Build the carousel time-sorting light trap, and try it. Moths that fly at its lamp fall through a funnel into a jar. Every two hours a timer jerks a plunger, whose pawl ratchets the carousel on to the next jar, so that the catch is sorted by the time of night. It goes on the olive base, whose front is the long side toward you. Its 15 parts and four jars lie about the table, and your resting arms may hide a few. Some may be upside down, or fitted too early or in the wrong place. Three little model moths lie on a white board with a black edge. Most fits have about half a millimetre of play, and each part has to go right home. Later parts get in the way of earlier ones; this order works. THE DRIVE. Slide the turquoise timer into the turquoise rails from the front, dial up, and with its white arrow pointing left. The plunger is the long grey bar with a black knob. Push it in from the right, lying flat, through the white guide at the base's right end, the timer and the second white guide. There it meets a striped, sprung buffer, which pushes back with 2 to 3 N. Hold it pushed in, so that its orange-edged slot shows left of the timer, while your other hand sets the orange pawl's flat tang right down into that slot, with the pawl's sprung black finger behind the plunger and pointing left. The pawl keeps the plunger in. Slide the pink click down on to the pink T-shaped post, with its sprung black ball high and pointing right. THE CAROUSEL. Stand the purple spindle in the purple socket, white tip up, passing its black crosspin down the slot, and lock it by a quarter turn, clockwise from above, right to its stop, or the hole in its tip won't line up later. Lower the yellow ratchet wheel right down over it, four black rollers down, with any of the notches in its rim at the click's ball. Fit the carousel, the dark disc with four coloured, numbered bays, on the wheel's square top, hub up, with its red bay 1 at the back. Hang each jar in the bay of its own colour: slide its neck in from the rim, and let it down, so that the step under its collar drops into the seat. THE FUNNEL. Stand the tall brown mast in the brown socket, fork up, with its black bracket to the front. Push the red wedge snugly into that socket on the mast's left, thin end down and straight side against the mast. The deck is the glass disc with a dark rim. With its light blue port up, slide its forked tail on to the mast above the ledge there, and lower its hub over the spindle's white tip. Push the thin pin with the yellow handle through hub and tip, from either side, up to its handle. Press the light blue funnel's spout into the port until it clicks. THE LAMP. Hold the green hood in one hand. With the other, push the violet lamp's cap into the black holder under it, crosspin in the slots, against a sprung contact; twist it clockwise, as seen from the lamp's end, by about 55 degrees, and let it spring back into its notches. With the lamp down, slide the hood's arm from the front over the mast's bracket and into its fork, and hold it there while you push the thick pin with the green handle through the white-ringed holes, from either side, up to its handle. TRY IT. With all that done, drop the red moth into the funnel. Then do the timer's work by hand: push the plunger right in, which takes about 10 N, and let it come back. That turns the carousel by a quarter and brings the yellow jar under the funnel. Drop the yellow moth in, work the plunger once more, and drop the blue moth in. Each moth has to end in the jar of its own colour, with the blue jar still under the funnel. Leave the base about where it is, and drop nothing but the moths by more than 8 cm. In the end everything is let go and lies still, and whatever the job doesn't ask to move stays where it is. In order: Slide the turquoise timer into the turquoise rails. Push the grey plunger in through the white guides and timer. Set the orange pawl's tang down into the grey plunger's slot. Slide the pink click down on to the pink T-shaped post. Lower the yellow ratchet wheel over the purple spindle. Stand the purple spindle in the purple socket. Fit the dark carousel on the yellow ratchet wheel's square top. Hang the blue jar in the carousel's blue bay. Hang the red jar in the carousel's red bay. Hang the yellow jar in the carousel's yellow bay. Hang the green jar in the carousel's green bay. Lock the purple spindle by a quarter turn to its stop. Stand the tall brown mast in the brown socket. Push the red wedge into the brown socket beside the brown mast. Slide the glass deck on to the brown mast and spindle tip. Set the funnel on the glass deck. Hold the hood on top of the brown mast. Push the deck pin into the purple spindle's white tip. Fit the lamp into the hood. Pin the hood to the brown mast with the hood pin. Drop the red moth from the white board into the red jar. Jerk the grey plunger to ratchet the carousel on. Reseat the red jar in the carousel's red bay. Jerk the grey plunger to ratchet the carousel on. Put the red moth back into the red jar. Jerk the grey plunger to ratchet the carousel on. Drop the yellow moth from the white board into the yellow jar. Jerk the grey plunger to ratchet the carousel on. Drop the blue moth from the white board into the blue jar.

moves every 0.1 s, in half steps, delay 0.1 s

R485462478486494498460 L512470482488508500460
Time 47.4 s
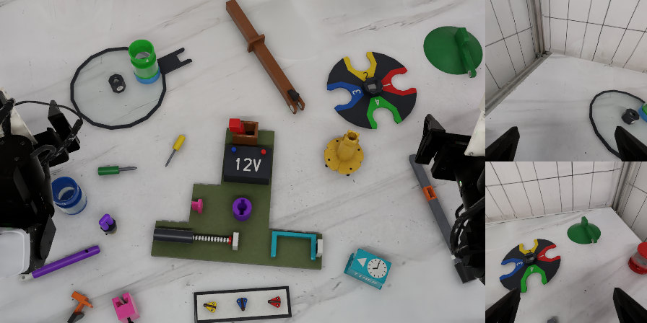C566 R589684351507537593599508490093 L420687354470528591594492533093

R470424456469490496460 L523442462476516499460
R457380441459486496460 L533410449468522501460
R448372433452482493460 L539406446462526501460
R450418416434484491470 L542440438446530502470
R454458400420486491490 L544474427434532503489
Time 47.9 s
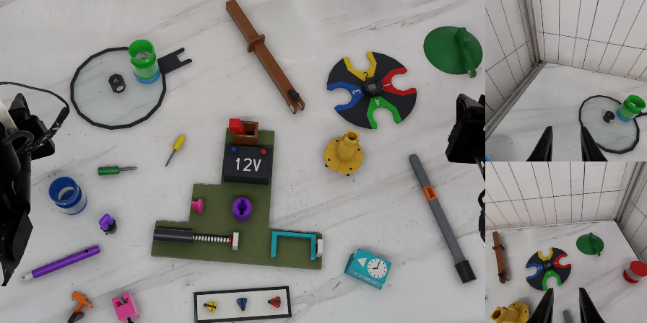C566 R581655345500546589600505498015 L425663348480534592597493524015

R457460393418486489500 L545480419430532504500
R460446390422486489500 L547470415434532503500
R462438390424486489500 L546458411438532503500
R464434386426486488500 L544450409440530502500
R481470406442492490500 L540454414444528502500
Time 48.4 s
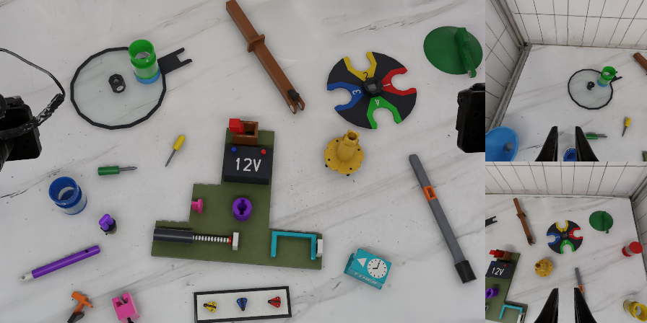C566 R570635333493575566600502509015 L432648337495560580600499507014

R497506424456498492500 L535470420446526502500
R512532440469504492500 L528486425452522503500
R509522462479504495500 L518502441462516501500
R503508481489504495500 L515498449470514502500
R503502490495502497500 L514492458474512502500
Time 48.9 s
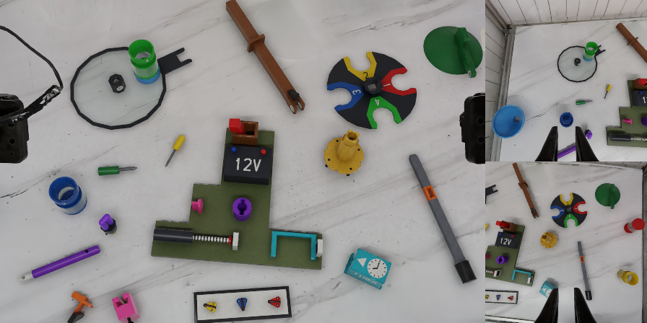C566 R570636324494586551599500510015 L437641328503576564600500496014

R501496494 L515482464480512501500
R502492498 L514480468484510500500
R500492500 L510486470484508500500
R500494500 L511488474486508500500
L509490477488508500500
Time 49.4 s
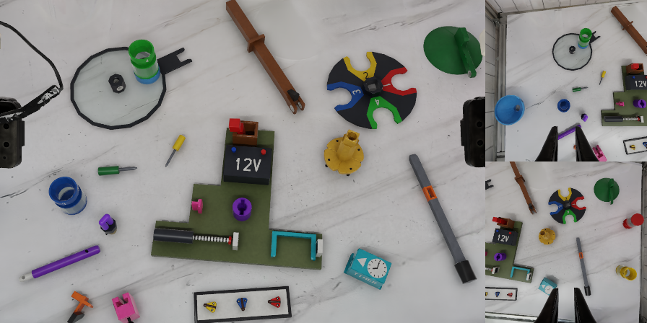C566 R570635323496586550600499509015 L439636325505582557600500491014

L509490477488508500500
L509486479490508501500
L508490485492506501500
L506496487494504501500
L502500488494504501500
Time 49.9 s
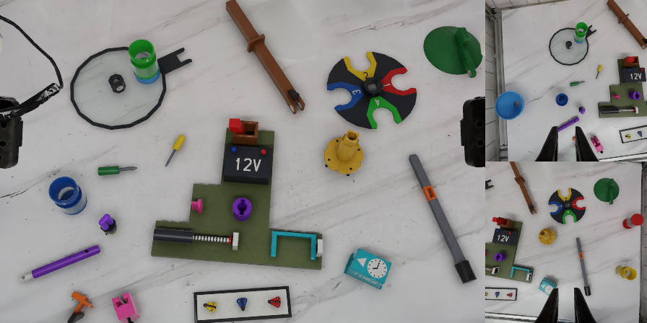C566 R570635323496586550600499509015 L440635322507584554599499488014

L503498492
L503496494
L503496495
L501496496
hold
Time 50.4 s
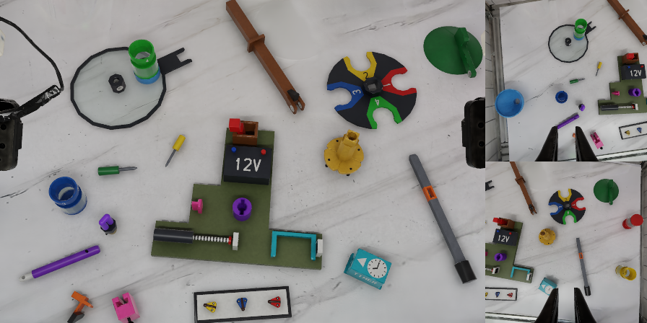C566 R570635323496586551600499509015 L440634322507585552599500487014

hold
hold
hold
hold
hold
R490528489489488495540 L499514492506512497500
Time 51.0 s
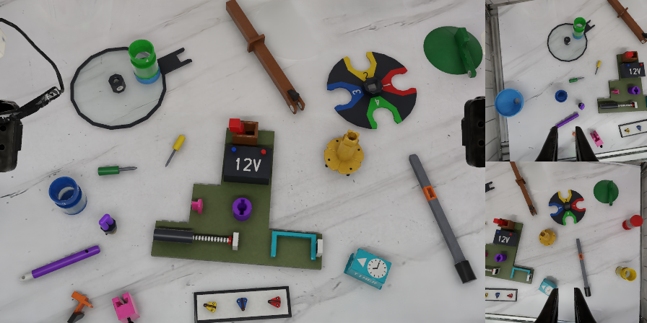C566 R570635323496586551600500509015 L440634321507585552599499487014

R481552480480476489540 L499530482511528492500
R473572469473466484527 L500542472517540490500
R471576466471460482507 L502536473523546489500
R472578461471458480500 L512528482529552488500
R474578459471458480500 L514530486529556488500
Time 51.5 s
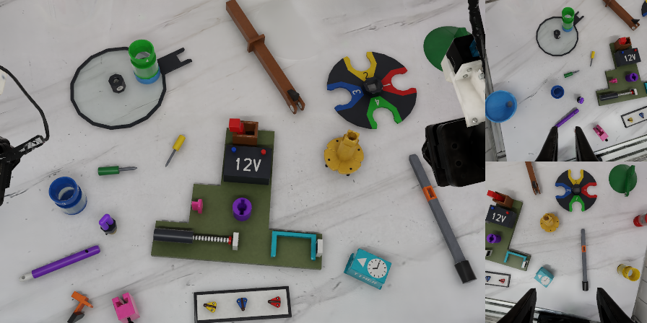C566 R566647319495592538596493528060 L438643314522582553595495469014

R474578459469458478500 L516532486529558488500
R476578461469458478500 L516532484529560488500
R479580463468458476500 L519532479529560488500
R481584462466458476500 L519532477530562486500
R481582462466460476500 L520534473528562486500
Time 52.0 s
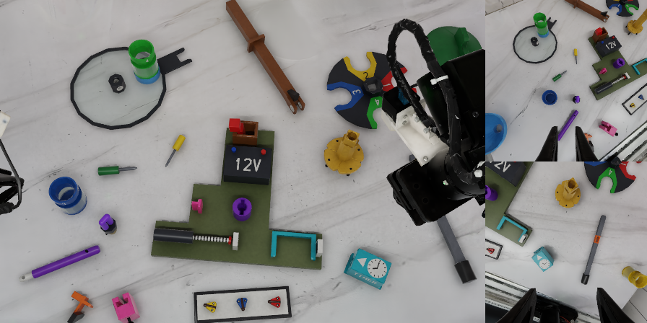C566 R560662311499598520584490554060 L437651310543574552582493443014

R481580464468460476500 L522536467528562484500
R481580464468458476500 L525540462524560484500
R483580462468458476500 L524540458524560483500
R483580462468460476500 L526524466520544485500
R485576462468460476500 L525508476514528488500
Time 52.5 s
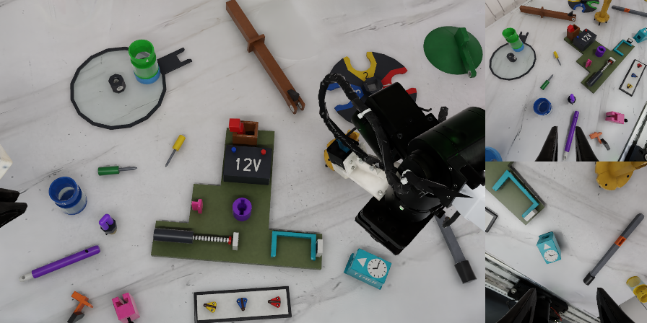C566 R554677305508600503565492575060 L436660305562565543559498419014

R494554473475472481500 L524496483510516488500
R496548474477474483500 L520494487505508489500
R500542474479476483500 L518496487500504488500
R498546470477476483500 L516498488498500488500
R502538473479482483500 L512500488496498488500
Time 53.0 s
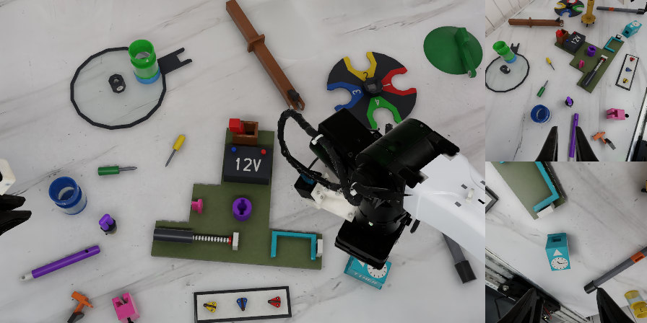C566 R551687301516598495551496586060 L438660304566562542552502415014

R509532479484488486500 L509498493497498492500
R513528480486492490500 L503496495
R517526479488494490500
R517526479488494490500
R516524482488494490500
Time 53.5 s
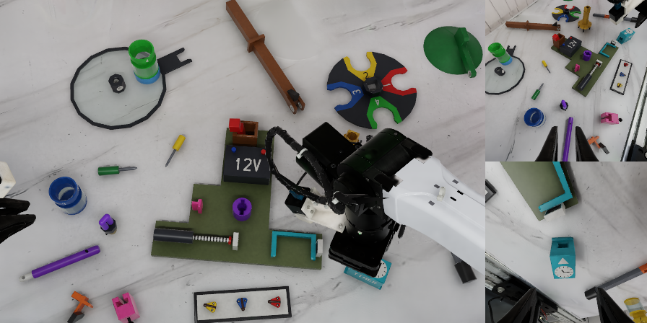C566 R551692300519598493547498588060 L439659303568560542553499415014

R516524482488494490500
R516524482488494490500
R516518482488496490500
R514512482489496491500
R514508482489498491500
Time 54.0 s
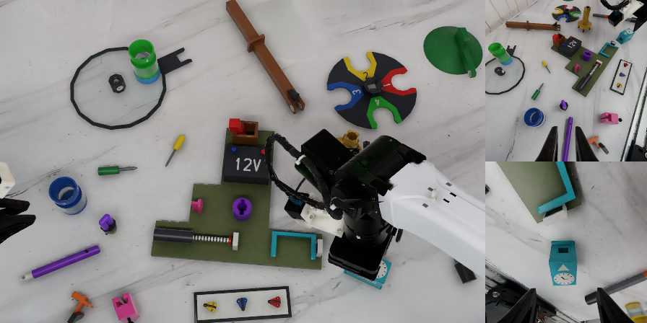C566 R551695300519598493545498589060 L439659303568560542553499415014

R516506482488498490500
R515506480488498490500
R515506480488498490500
R515504480489498491500
R516502484491498493500
